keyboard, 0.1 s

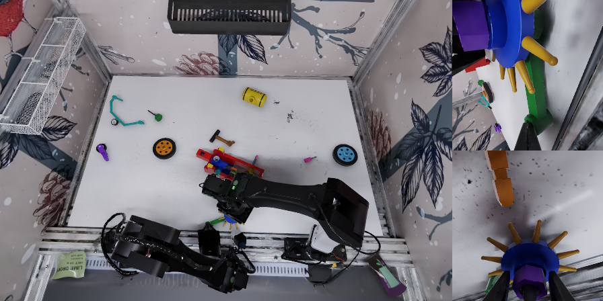R 14 854 200, -7 100 -1, 85 5 -52, 39. L -69 874 160, -13 58 81, 1 81 -58, 0. Camera 908, -1 89 45, 100 1 0

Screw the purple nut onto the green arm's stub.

R> q3 x1
